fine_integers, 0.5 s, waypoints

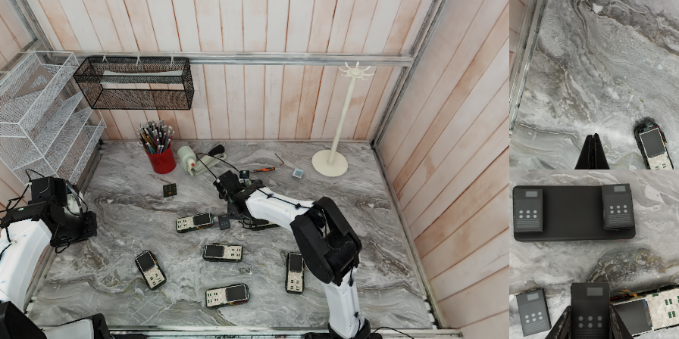R 384 -51 57, 48 -2 -88, -1 -100 2, 35. L 262 384 140, 35 11 -93, 29 -96 0, 0. Camera -120 -73 870, 64 -1 -77, -1 -100 0
38429,-5068,5717,30207,-83,7769,3490,26195,38387,14034,-30011,-4526,-5741,0

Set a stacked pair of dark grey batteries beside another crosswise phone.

27210,-7187,6819,30639,-823,9036,2942,26194,38388,14033,-30012,-4524,-5740,0
